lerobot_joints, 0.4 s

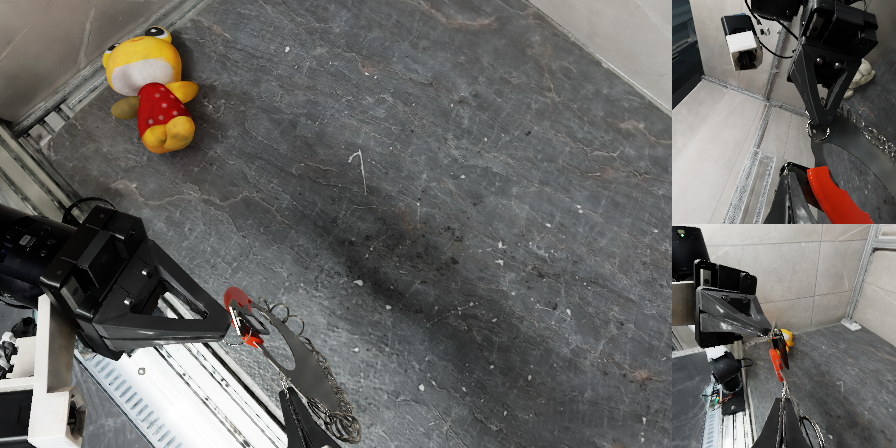R joints 70 48 53 -15 -2 1, 107 0 355, 31 93 -18, 95 -32 -2, 1. L joints -66 27 42 -13 -2 70, 107 83 377, 43 -90 4, -30 -19 -93, 2. Camera 145 -2 750, 19 18 -97, 70 -71 0
{"right_j1.pos": 69.9, "right_j2.pos": 48.5, "right_j3.pos": 52.6, "right_j4.pos": -14.9, "right_j5.pos": -1.7, "right_j6.pos": 1.0, "right_grip.pos": 1, "left_j1.pos": -66.3, "left_j2.pos": 26.6, "left_j3.pos": 42.2, "left_j4.pos": -12.6, "left_j5.pos": -1.9, "left_j6.pos": 70.1, "left_grip.pos": 2}

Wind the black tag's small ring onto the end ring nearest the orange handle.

{"right_j1.pos": 69.4, "right_j2.pos": 57.8, "right_j3.pos": 70.7, "right_j4.pos": -38.4, "right_j5.pos": -2.7, "right_j6.pos": 2.6, "right_grip.pos": 0, "left_j1.pos": -64.7, "left_j2.pos": 26.7, "left_j3.pos": 43.2, "left_j4.pos": -13.7, "left_j5.pos": 0.0, "left_j6.pos": 69.9, "left_grip.pos": 0}
